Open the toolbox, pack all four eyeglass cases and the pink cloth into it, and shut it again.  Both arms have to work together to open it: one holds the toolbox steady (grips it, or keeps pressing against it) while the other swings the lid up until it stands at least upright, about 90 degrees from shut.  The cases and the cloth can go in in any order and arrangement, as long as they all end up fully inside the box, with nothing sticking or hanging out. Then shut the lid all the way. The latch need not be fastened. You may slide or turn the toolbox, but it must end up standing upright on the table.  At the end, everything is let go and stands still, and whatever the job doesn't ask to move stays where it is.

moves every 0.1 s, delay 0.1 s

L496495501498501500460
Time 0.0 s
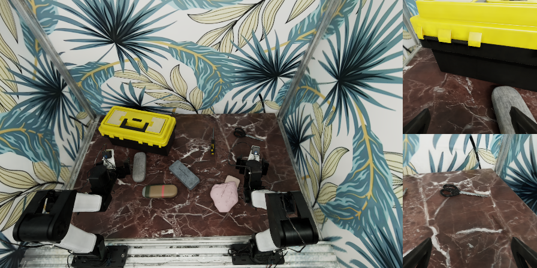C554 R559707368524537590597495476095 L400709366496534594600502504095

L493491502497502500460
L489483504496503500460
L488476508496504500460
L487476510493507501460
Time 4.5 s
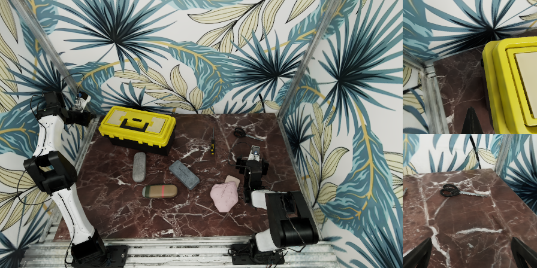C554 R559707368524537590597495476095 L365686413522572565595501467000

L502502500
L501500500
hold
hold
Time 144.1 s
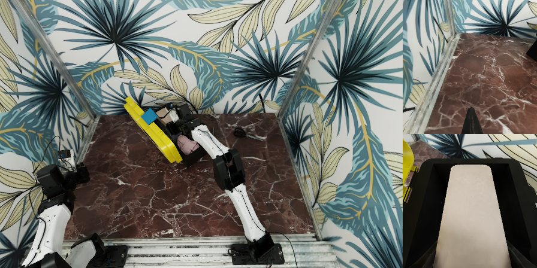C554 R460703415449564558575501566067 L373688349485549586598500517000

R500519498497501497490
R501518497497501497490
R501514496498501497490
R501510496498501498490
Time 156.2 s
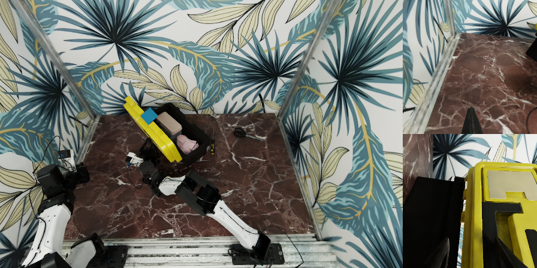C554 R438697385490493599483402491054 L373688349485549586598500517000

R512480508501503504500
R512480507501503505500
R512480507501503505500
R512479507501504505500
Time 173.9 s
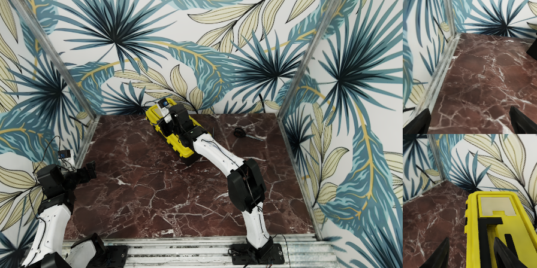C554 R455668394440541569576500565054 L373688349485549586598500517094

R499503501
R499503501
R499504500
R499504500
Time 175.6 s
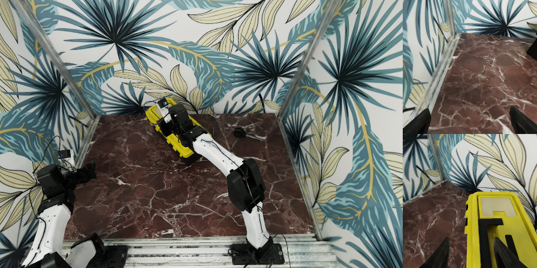C554 R454668394440541569576500565054 L373688349485549586598500517094

done
